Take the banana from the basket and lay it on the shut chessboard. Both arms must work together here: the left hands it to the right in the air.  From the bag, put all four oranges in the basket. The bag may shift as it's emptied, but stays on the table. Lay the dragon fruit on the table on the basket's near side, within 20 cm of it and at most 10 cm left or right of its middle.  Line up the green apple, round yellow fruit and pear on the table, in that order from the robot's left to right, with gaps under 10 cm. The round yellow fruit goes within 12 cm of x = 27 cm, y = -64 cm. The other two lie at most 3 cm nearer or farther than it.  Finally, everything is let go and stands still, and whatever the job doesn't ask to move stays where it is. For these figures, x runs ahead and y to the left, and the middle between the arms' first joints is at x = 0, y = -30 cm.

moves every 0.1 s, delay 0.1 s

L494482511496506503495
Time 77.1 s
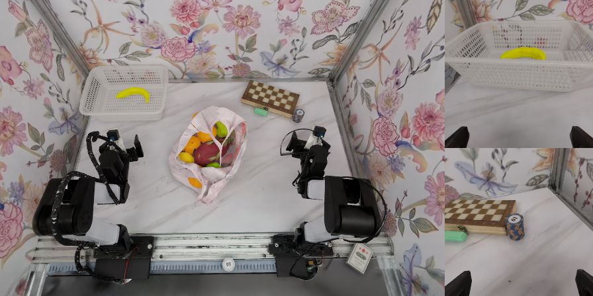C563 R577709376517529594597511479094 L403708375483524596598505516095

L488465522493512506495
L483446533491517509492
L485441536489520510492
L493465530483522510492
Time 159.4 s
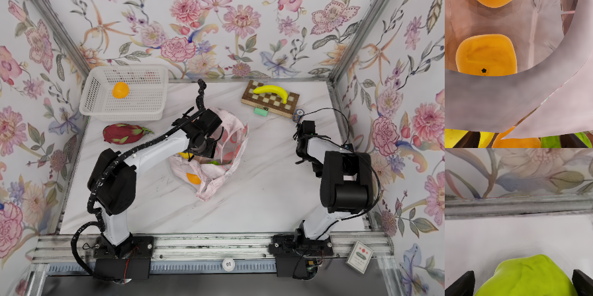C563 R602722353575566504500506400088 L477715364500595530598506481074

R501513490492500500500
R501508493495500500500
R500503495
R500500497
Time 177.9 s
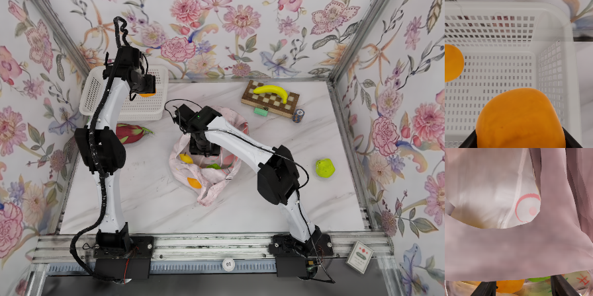C563 R482706357499599514600502492049 L419700427497584555600501503067

R484518506498500513500 L494505530511503499500
R485503507500500511500 L492509530510502499500
R483490509503500510500 L491514530509502499500
R486489507503499509500 L491519529508502499500
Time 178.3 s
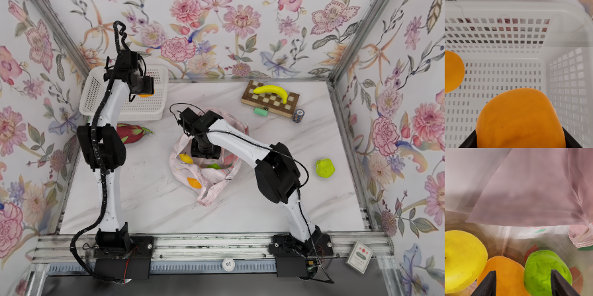C563 R481714357493599509599508491049 L415708433497582557600502503067

R488489506503500507500 L495518529508502498500
R489489505503500507500 L498512529509502498500
R492490504502500505500 L502500526510503498500
R494490503502500504500 L505496524510503498500
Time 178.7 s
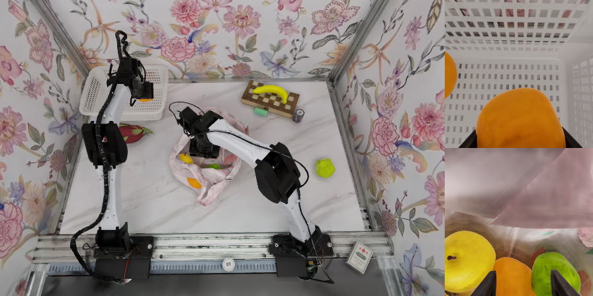C563 R479713358489599510599512491049 L412720437497583555600501504067

R497491502502500503500 L506493523510503499500
R498491503502500503500 L505494522510502499500
R498492502 L505497520509502499500
R500494501 L505495517508502498500
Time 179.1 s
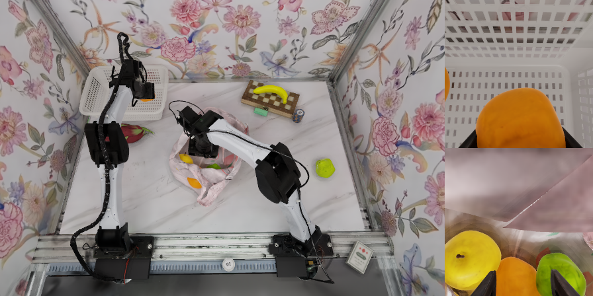C563 R478712358486598511599514491049 L412722440497582557600501503067

R501497501 L505495515507502498500
L505495514507502499500
R501502500 L505495515507502499500
R501502500 L505496515507502499500
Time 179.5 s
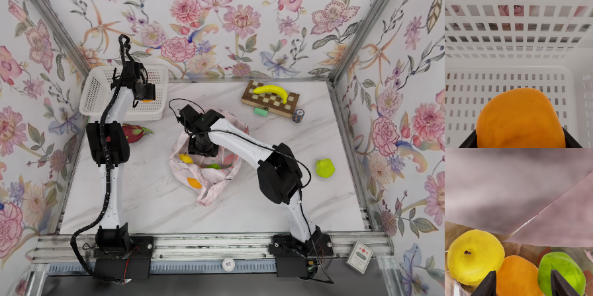C563 R478711359486598512598516491049 L412725441497581558600501503066

R501502499 L505497514507502498500
R501502499 L505494513507501498500
L505491513506501499500
R501502499 L505493511505501499519
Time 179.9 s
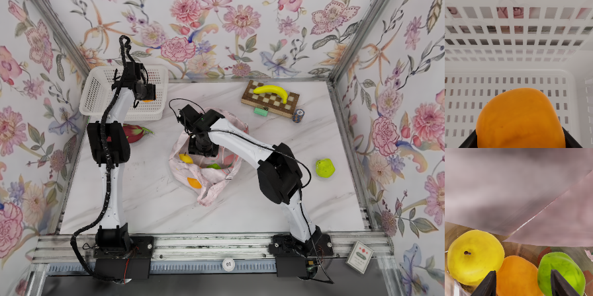C563 R478711359486598512598516491049 L412726442497581559600501503066

R501502499 L505493510505502498519
L505492508505502498512
L505492508505501499500
L503493506504501499500
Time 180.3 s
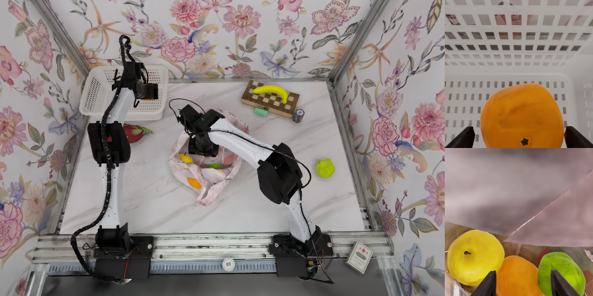C563 R478711359486598512598516491049 L412725443498579561600501502085

L503496503
L503497501
L502499500
L501500499
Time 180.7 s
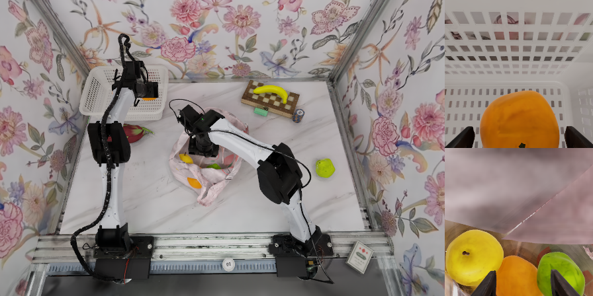C563 R478711358486598511598515491049 L412724445499578563600500502085

L501500498
L501500498
L501500498
L501498499
L500497500
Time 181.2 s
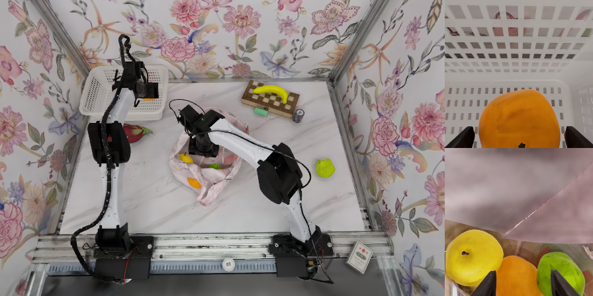C563 R478711358486598511598515491049 L413725444499578562600500502085

L500497500
L500497500
L500497500
L500497500
L500497500
L500497500
L500497500
L500497500
L500497500
L499497500
L499497500
L500497500
L500497500
L500498500
L500497500
L500498500
L500498500
R496502498498500505538 L500483495
R492504496496500511538 L500469491
R489504496495499514520 L500462489
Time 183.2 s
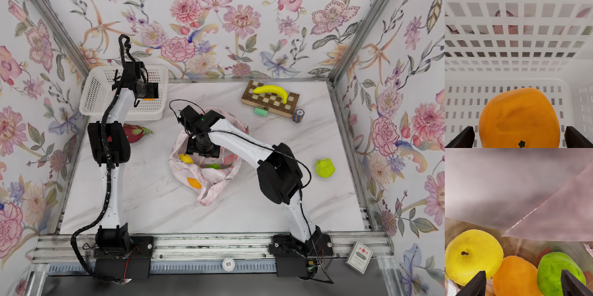C563 R478713357484598510598517491086 L413723443499579562600500502085

R484502497495499518500 L500456485
R479500498495499521500 L501460481
R478500497495498521500 L500471480
R473500497494497521500 L500475477496500500500
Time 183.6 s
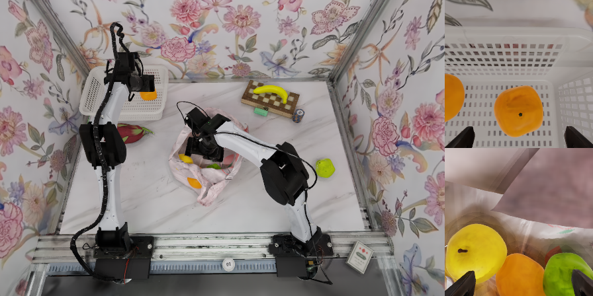C563 R477715356472596505595528490087 L413707440499576565600500502085

R469501497494497521500 L500477475496500500500
R469501496494496520500 L500481475495500500500
R469505495493496518500 L500477474496500500500
R471507496493496515500 L500476476
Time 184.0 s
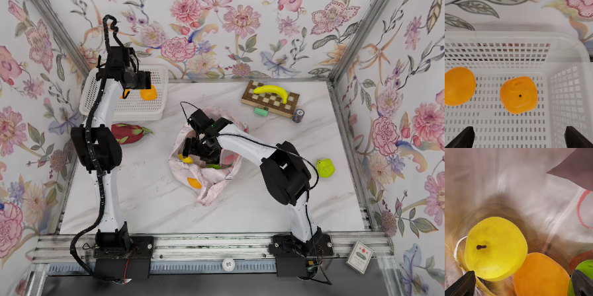C563 R469716354454589498589545491087 L413695433499577564600500502085

R473510497493497513500 L500479477
R479515497493498509500 L500487482
R481522496493498506500 L500498489
R482525495494499504500 L500508493497500500500
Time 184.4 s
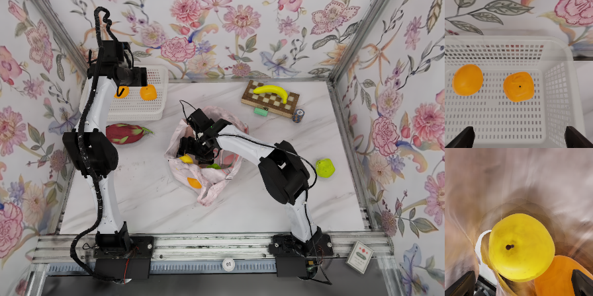C563 R464716354445583495584554492087 L413686428499576565600500502085

R483525495495499503500 L500512496496500500500
R487522496495499502500 L500510497
R487521495495499501500 L500505499
R488521494496499501500 L500505500
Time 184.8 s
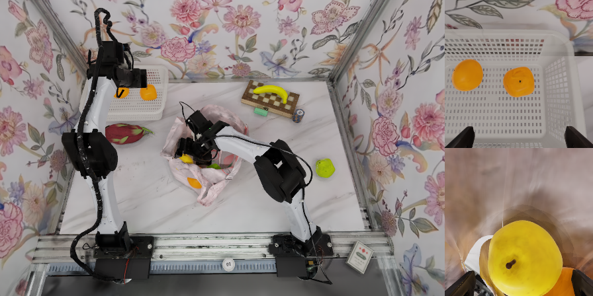C563 R462718355444582494583556491087 L413688427499578563600500502085

R487521495496499501500 L500504501
R487521495496499501500 L500504501
R488522494496499500500 L500504501
R489522494496499500500 L500504501
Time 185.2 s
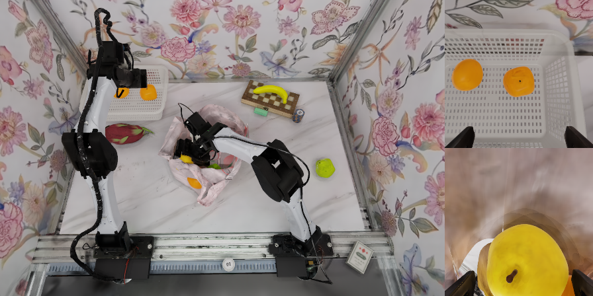C563 R460721355443582494582556491087 L413688427499578563600500502085

R490519494496499500500 L500504501
R492517495496499500500 L500504501
R493516495496499500495 L500504501
R493516495496499500495 L500504501
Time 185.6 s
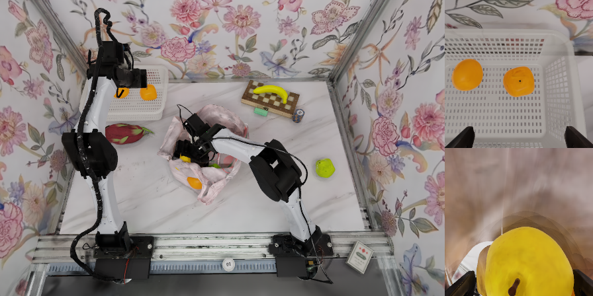C563 R459722354443582494582557491085 L413688427499578563600500502085

R494516495496499500492 L500503501
R494516495496499499492 L500503501
R495514494496499499492 L500503501
R498513494496499498492 L500503501
